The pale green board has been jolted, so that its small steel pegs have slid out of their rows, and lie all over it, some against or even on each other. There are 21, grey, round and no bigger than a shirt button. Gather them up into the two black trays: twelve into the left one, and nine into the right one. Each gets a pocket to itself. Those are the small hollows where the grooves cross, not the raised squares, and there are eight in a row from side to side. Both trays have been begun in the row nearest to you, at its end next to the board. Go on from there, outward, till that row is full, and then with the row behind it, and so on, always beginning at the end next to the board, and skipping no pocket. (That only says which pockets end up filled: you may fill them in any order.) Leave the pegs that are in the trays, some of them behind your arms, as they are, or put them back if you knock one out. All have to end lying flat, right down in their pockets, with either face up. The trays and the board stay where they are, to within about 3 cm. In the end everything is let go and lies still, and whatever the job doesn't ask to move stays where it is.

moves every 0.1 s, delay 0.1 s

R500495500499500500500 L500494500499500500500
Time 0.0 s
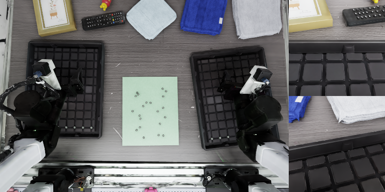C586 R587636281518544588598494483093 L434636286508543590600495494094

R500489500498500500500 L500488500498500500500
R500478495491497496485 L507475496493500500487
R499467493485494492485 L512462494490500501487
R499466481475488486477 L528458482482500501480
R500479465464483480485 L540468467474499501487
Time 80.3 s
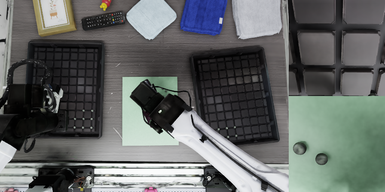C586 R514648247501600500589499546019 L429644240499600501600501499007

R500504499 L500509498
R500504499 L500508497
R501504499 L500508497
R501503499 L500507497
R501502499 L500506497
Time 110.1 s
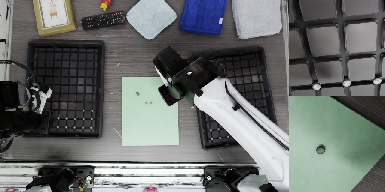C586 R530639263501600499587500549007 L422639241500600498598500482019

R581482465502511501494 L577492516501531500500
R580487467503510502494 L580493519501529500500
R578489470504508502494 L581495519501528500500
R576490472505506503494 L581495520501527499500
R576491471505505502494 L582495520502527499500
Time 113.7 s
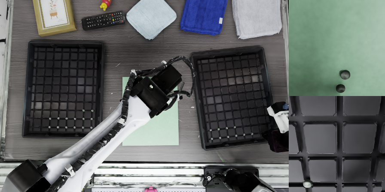C586 R610641226500600500599500510007 L502646255499600499517499401019

R503513502 L503511500
R502510502 L503508501
R502509502 L502507501
R501507501 L502505501
R501507500 L501505501
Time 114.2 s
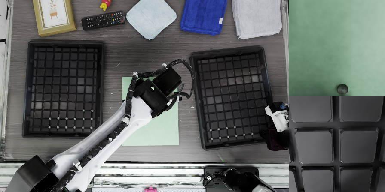C586 R611644226500600500600500510007 L503649255499600499516499401019

R501506500 L501504501
R500506500 L500504501
R500505500 L500504500
R500505499 L500503500
R500504499 L500503500
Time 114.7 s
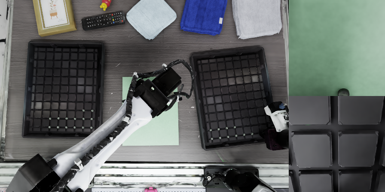C586 R611645226501600501600499510007 L503650255499600499516499401019

R500504499 L500502500
R500503499
hold
hold
hold
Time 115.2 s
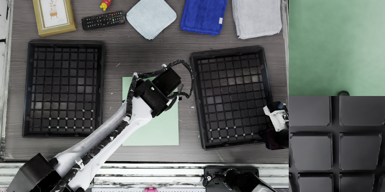C586 R611646226500600500599500510007 L503650255499600499517499401019

hold
R500500500500500500514 L500500500500500500480
R500500500500500500514 L500500500500500500480
R500500500500500500511 L500500500500500500493
L500500500500500500494
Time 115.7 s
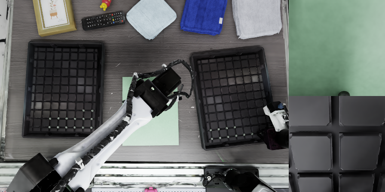C586 R611646226500600500599500510019 L503650255499600499517499402007

L500500500500500500494
hold
R500496500 L500494500
R500491500 L500489500
R499482500 L499477500
R498473502 L498464500500499500494
R489468508502497499500 L488455499501492500494
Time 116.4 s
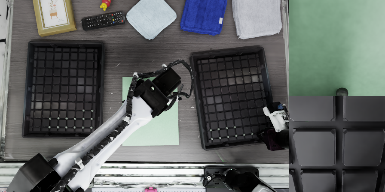C586 R611645225499600498599501510019 L503649255498600498517499402007

R478469512502495499500 L477450498502485499494
R455478518500493500500 L452454493502476499494
R440486524499493500500 L433461491502470499494
R427491530500495500500 L414473489501466500494
R423493534501498500500 L410482490502465499494
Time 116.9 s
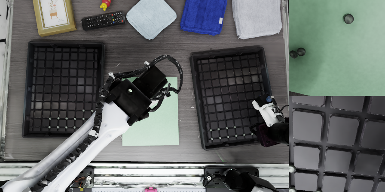C586 R596638233500600499596500527019 L488638252498600497539498408007

R421494538501500500500 L410487489503465499494
R420494541502501500500 L413488491505466498494
R419494544503501500500 L415489493506467498494
R417494545504501500500 L414490492506468499494
R416494545503500500500 L413491491505469500494
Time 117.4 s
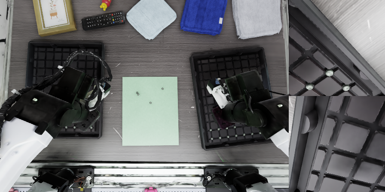C586 R562638248501600497591501541019 L450636246499600495578498437007

R416495543503498501500 L413492490504471500494
R422495538502497500500 L417493489503473501494
R428495532501496500500 L422493487503474501494
R445499523500496499500 L440497489502477501494
R460503515499495498500 L454500491502479501494
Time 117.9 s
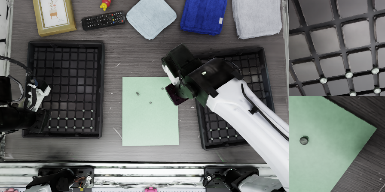C586 R529638266499600501587500550019 L416635241501600497598498482007

R480509505498497498500 L474506497502486502494
R491513501498498498500 L486512500502491502494
R497512499 L493512501502495502494
R497511500 L494510502502497502494
R497508499 L493504503503498502494
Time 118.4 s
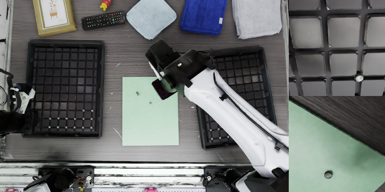C586 R522642269500600500585500553019 L408639239501600497600498496007

R497507499 L494500503502498502494
R497505499 L494498502502498502494
R497504500 L495497501
R497504499 L495497501
R497504499 L495497500
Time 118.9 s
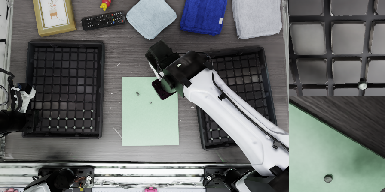C586 R522643269500600500585500553019 L408641240501600498600499497007

R498503499 L496497500
R498501499 L497497500
L498497501
L498497501
L498497501
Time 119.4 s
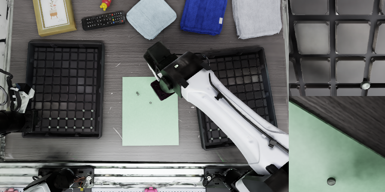C586 R521644269500600499584500554019 L407641240501600498600499498007

L499497501
L499498501
hold
hold
hold
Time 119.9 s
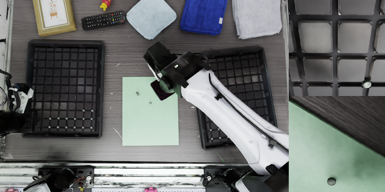C586 R521644269500600499584500554019 L407640240500600499600500499007

R499503501 L499503501
R498507501 L499507501
R497511501 L498511501
R497514500 L499515500
R497514499 L500516498
R498513499 L500516498
R499510500 L500514498
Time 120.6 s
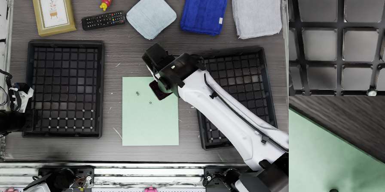C586 R520647269500600500584500554019 L406642241499600501600501499007

R500508499 L501513498
R500507499 L502511497
R501506499 L502511496498501498494
R501506499 L502510496497501498494
R501506498 L502510496497501498494
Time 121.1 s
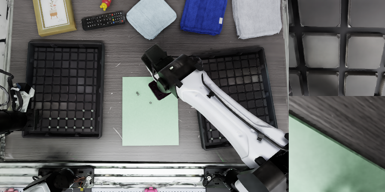C586 R519648270499600500584500554019 L405644241498600501600502500007

R501505498 L503509497497501498494
R501505498 L503508497498501498494
R501504498 L503508496498501498494
R502504498 L503507496498501498494
R501504498 L503506496498501498494
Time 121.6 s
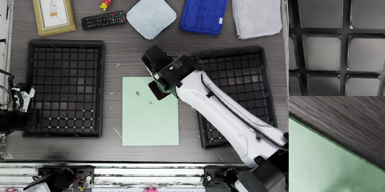C586 R519649270499600500584500554019 L405645241499600501600501500007

R501502499 L502504498
L502502500
hold
hold
hold
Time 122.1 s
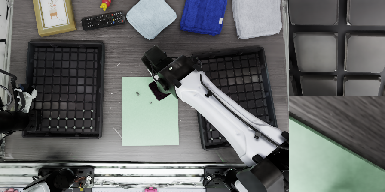C586 R520650269500600499584500554019 L406646240500600499600500499007

R500500500501500500480 L501500500500501500514
R500500500501500500480 L501500500499501500514
R500500500500500500493 L500500500499500500511
R500500500500500500494
R500500500500500500494
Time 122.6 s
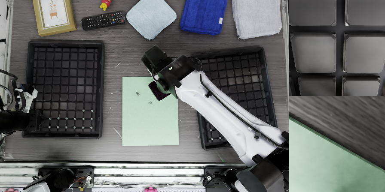C586 R519650269500600499585500553007 L406647240500600499600500499019

hold
R500494500 L500494500
R500488500 L500490500
R501476499 L500481500
R502464499 L500473502501500501500
R511454497501502500494 L510471504502503501500
R520448494502504501494 L521473504502505501500
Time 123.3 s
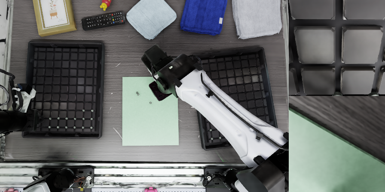C586 R520648268501600498585500553007 L406643240501600498600499499019

R542452485502507501494 L542481505501507501500
R559459478502509501494 L556487507500507501500
R576473472501511500494 L569491509501506501500
R579482472502511501494 L574494509501504501500
R578487473503509502494 L575494511502502501500
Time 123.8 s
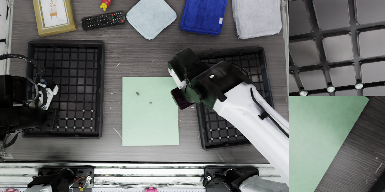C586 R539636259502600496590500543007 L427639243500600497598499480019

R576487476505507502494 L575494514502501501500
R575487478505505502494 L576495516502500500500
R575489477505504502494 L576496516502500500500
R576491475504503501494 L577496516502501500500
R576492472504503501494 L578496517502501500500
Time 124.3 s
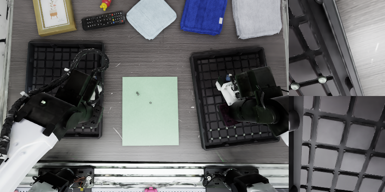C586 R573635246500600497596500526007 L460638247499600498594500467019

R576492471503501501494 L579497516501502500500
R576492470503500500494 L578497513501503500500
R571493470502499500494 L572497511500504500500
R566494470501498500494 L567497509500504501500
R550498476501497500494 L550501506500504501500
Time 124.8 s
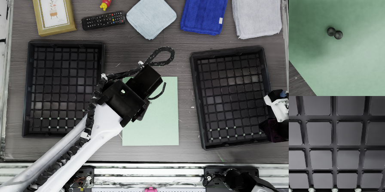C586 R606634233500600499600500509007 L494638253500600500590500456019

R538502483501497500494 L537505504499504502500
R521509493501495500494 L517510500499503503500
R512513498501495500494 L507513500499502502500
R505513501501496499494 L501513499
R504510502502497499494 L500512500
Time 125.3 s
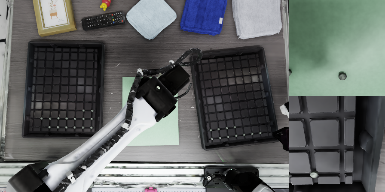C586 R617638226499600498600501508007 L506641254499600499587500451019

R504504502502498499494 L501510500
R504500502 L501508500
R503498502 L501506500
R503497500 L500505499
R502497500 L500505499
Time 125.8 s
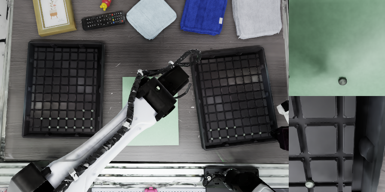C586 R618640227500600499600500509007 L506643255500600499587500451019

R502497500 L500505499
R501497501 L500503500
R500497501
R500497501
R500498501
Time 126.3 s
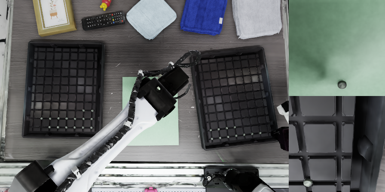C586 R618640227500600499599500510007 L506644254499600499587500451019

R500498501
R500498501
R500498501
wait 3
R500503501 L501503500
R501507501 L502507500
R502511501 L503511500
R502514501 L503514501
R500517499 L503512501
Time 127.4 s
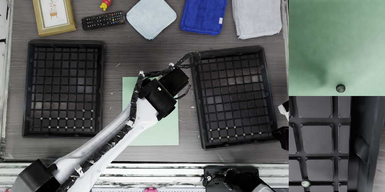C586 R619640227500600500600499510007 L507646254499600499587500450019

R498518498 L504510502
R498516498 L503507502
R499513499 L503505502
R499512499 L502505502
R498511498 L501504502
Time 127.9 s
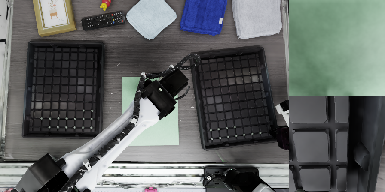C586 R619643228501600501600499510007 L507649254499600499587501450019

R497511497 L501504501
R497511497 L500503501
R497510497 L500502501
R497510497 L501502501
R497509497
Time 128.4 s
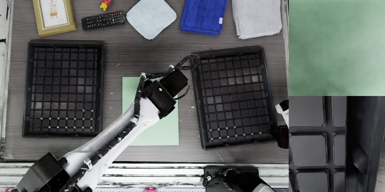C586 R620644228501600501600499510007 L508650254499600499587500450019

R496509496
R497507497
R499504499
hold
hold
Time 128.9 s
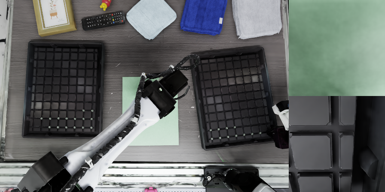C586 R619646227500600500600500510007 L508650254499600499587500450019

hold
hold
hold
R499500499500500500514 L500500501500500500480
R499500499500500500514 L500500501500500500480
R499500499500500500511 L500500500500500500493
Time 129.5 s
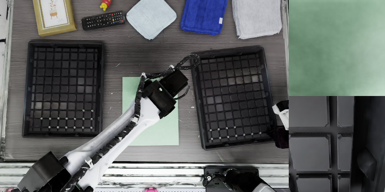C586 R619646227500600500599500510014 L508650254499600499587500450007

L500500500500500500494
L500500500500500500494
hold
R500494500 L500494500
R500489501 L500488500
R500480503500500500508 L499476500
R501471506501500499508 L497465500
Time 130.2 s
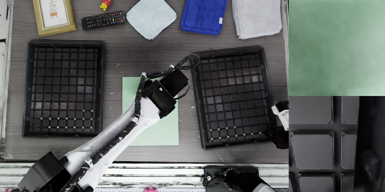C586 R618646226499600499599501510021 L508650254499600499587500450007

R501467510501500499507 L486458498500497500494
R499468509 L474454495500495500494
R496478506 L451456490501492500494
R496487503 L432460490502490499494
R496492501 L415471488501489499494
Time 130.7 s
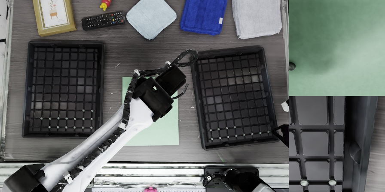C586 R619637229500600500599500511029 L501640253498600498589501454007

R498493502 L412480489502489499494
R499493503 L412487489503491498494
R500493504 L415489490504493498494
R500493504 L416489491505494498494
R501494504 L416490492505495498494
